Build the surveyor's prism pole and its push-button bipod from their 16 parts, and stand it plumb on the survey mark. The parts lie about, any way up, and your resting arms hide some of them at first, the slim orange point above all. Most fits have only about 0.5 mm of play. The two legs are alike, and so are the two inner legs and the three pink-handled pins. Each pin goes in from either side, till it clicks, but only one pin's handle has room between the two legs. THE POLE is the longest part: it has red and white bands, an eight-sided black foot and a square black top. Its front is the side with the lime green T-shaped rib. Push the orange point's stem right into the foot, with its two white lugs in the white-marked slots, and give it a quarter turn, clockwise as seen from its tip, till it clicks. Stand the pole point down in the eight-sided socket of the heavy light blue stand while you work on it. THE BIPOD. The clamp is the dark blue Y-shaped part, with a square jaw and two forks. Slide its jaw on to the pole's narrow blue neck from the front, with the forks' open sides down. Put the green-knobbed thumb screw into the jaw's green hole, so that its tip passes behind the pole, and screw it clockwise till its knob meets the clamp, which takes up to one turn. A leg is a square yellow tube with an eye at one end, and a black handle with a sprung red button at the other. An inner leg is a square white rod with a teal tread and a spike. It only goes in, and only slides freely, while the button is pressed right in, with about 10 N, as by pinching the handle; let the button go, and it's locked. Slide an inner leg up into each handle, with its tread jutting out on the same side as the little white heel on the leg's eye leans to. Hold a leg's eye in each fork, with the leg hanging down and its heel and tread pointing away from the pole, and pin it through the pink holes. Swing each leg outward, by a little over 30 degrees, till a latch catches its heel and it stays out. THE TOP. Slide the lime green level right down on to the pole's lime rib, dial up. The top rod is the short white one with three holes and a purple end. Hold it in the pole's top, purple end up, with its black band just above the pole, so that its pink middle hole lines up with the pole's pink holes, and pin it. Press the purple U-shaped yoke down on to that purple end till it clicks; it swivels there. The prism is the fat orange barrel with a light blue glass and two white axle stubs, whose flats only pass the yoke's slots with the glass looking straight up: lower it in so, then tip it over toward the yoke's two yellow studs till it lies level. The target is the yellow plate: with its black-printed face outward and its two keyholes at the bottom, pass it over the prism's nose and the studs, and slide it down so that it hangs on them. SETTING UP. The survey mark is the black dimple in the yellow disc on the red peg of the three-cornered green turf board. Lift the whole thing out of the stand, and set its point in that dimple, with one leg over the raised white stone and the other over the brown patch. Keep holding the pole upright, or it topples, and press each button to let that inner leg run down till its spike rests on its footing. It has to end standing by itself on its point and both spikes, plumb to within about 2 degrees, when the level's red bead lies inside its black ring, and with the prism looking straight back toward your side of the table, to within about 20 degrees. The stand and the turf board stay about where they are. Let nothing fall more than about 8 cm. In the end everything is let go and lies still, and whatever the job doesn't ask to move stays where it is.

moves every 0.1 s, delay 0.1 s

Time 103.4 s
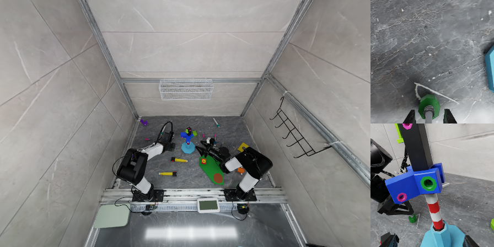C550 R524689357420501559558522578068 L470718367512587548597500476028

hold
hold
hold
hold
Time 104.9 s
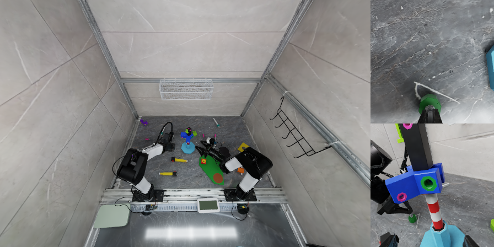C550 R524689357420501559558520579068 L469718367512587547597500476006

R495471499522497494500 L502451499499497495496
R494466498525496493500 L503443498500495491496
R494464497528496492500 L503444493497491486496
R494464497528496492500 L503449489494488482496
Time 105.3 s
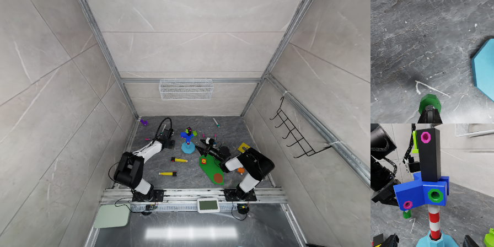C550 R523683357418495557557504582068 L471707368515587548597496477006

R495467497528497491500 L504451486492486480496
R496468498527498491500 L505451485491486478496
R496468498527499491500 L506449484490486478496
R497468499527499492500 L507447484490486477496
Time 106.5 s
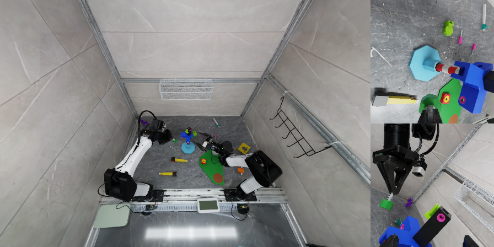C550 R518661355410478539542431559068 L478673360550576540576439522006

R492489498525498489500 L519462491494491473496
R493489498525498489500 L520461492494492472496
R493490498525497489500 L520462492493493472496
R493492498525497489500 L520462492492494472496
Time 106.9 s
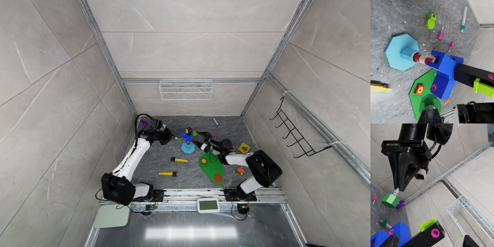C550 R515658354407478531533415541068 L483666358563566540557425533006

R493492499525497490500 L520463491490495472496
R493494499524497491500 L519464490490496473496
R495497500517498493500 L514470491493498479496
R495499501515499493500 L513471491494499481496
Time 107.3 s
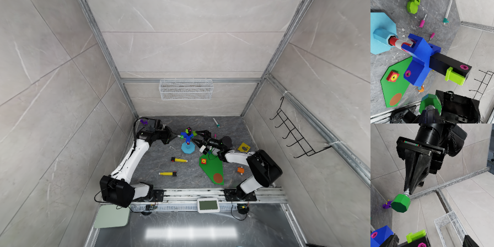C550 R513655352405478523526405519068 L487659357574555538538419545006

R495500501514499493500 L512472492495500483496
R495499502514499494500 L511473492495500484496
R496499502510499495500 L508476492497501487496
R495499502513498495500 L508477492498501489496
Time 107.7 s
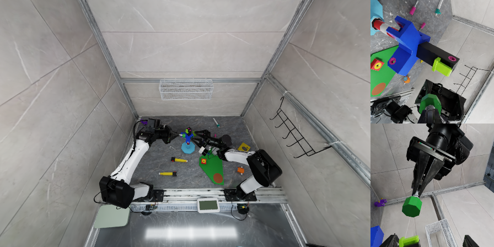C550 R512654352404479519522403506068 L490655356580549536527418551006

R494498502517498494500 L507478491498501489496
R493497502520497494500 L506480492499501491496
R493497501521498494500 L504483493500502493496
R494498501517498494500 L503485494502502495496
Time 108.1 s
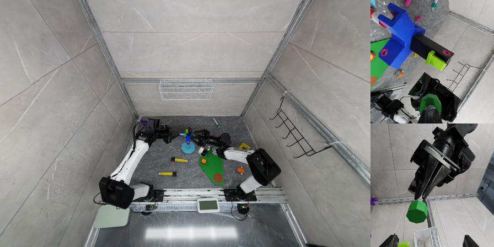C550 R510652352403480513519402491068 L491654355582546535522419554006

R496500501513499495500 L503486494502502496496
R497501502507499496500 L503486494502502496496
R498502502503499497500 L502486494503502496496
R499502503 L502487495503501497496
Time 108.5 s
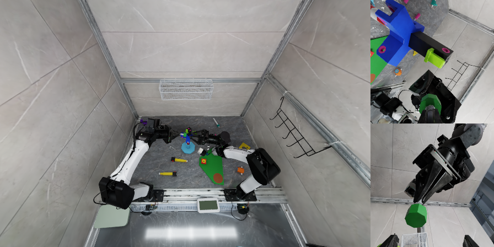C550 R509652351402481509516404478068 L492653355583544534521419554006

R499502503 L501490497503501498496
R499502504 L501495499
R500501504
R500501503
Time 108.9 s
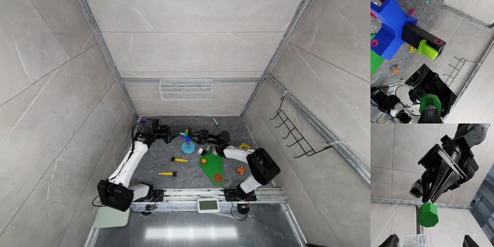C550 R509652351402482508515404477068 L492650354585541534520417552006

R501501502
hold
hold
hold
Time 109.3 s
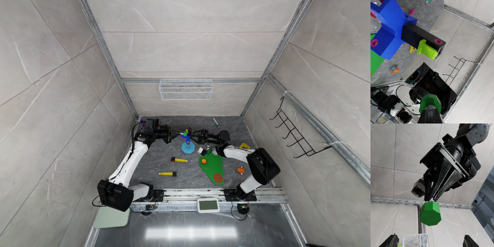C550 R509652352402483508515404478068 L492650354585541534520417552006

hold
R497499500
R494498501
R489497501
R485496501
R482496500
R482497500
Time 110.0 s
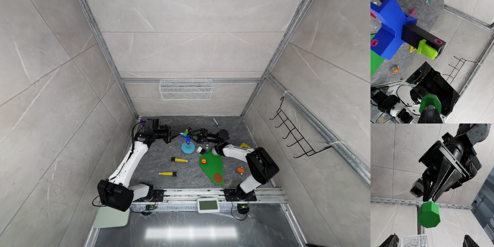C550 R507651353402483508515404477068 L492650354585541534520417552006

R487499501
R489499502
R489499502500503500500
R488498501
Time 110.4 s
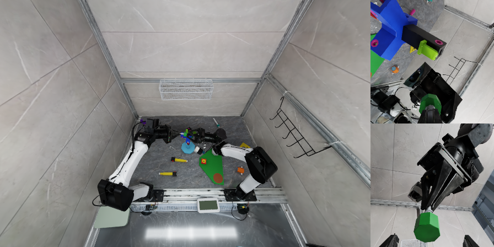C550 R503651353402483508514404477068 L492650354585541534520417552006

R489498500
R490498501
R490498501
R492498500
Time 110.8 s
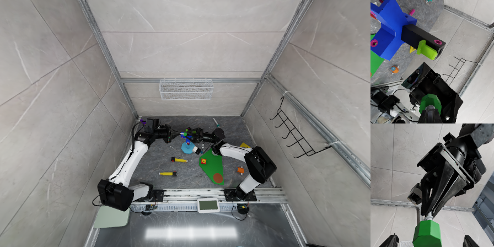C550 R500650353402484508514404477068 L492650354585541534520417552006

R494498500
R496499500
R497499500
R497499499
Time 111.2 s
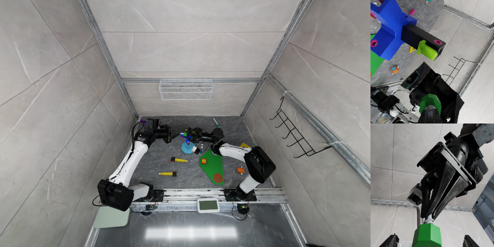C550 R499650353402484509514404477068 L492650354584541534520417552006

R497499499
R497499499
R498499499
hold
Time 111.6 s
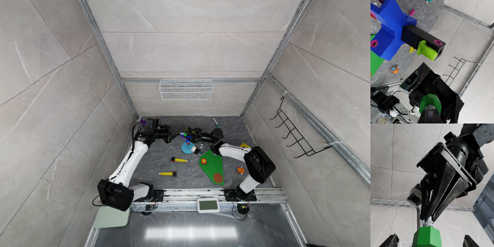C550 R499650353402484509514404477068 L492650354584541534520417552006

hold
hold
hold
R500499499500499500460
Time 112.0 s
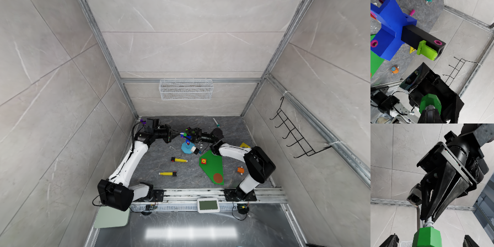C550 R499650353402484510514404477068 L492650354584541534520417552006

R500499500500500500460
R500499499500500500460
R500499499500499500470
R500498499501499500474
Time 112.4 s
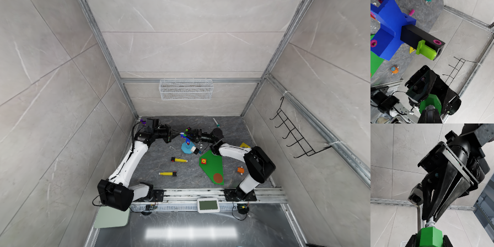C550 R498650353402484510514404477027 L492650354584541534520417552006

R500498499501499500474
R500498499501499500474
hold
hold
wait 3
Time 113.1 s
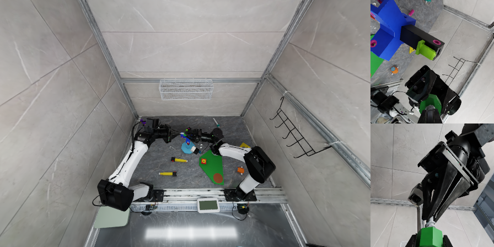C550 R498650353402484510513404477026 L492649354584541534519417552005

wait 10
L500502499
hold
hold
hold
hold
hold
hold
hold
hold
hold
L499500499
L498499498
L498499498500500500540
L499499498500500500540
L500498497500501500530
R501505503498502499490 L500495498501501499505
R501506503497502499490 L501494498
